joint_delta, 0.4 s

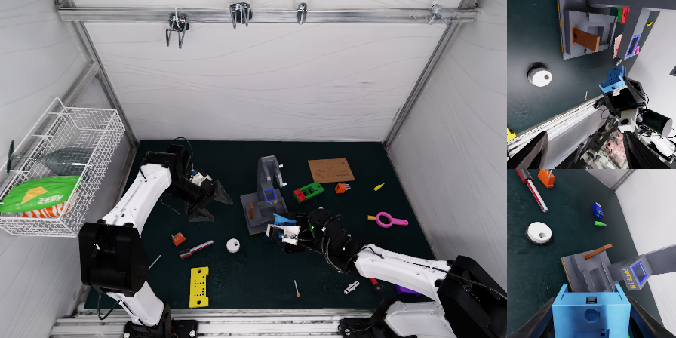R joints 42 75 31 15 -6 -49, 269 -35 130, 57 66 -49, 76 -20 62, 66. L joints -8 96 84 -76 46 -20, 289 145 199, -7 -71 -70, 24 -69 68, 81. Camera -121 56 877, 64 -1 -77, -1 -100 1

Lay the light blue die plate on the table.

R572564469781558483486 L496541456560655432498
